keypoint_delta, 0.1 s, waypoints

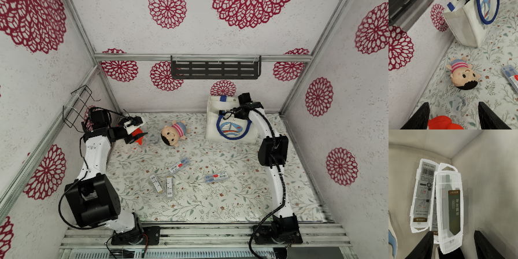R 222 784 723, -34 84 42, 13 -40 91, 51. L -242 619 525, 63 45 63, 43 47 -77, 58. Camera 886, 0 77 64, 100 0 0

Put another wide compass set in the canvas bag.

R505462491504496521498489508 L500500500499498504503502497
